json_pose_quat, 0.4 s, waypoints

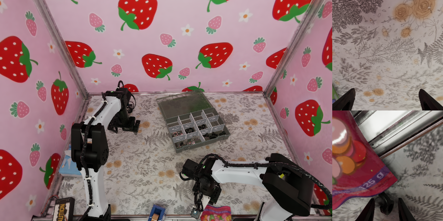R 110 -105 19, -14 -4 -99, 52 85 -11, 36. L 402 256 102, 0 0 -100, -12 -99 0, 96. Camera -124 46 900, 64 1 -77, 0 -100 -2
{"right": {"position": [0.110, -0.105, 0.019], "rotation": [0.060, -0.275, -0.959, 0.039], "gripper": 0.036}, "left": {"position": [0.402, 0.256, 0.102], "rotation": [0.002, -0.998, 0.060, 0.001], "gripper": 0.096}}

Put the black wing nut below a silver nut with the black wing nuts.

{"right": {"position": [0.112, -0.104, 0.019], "rotation": [0.059, -0.277, -0.958, 0.041], "gripper": 0.000}, "left": {"rotation": [0.001, -0.998, 0.057, 0.002]}}
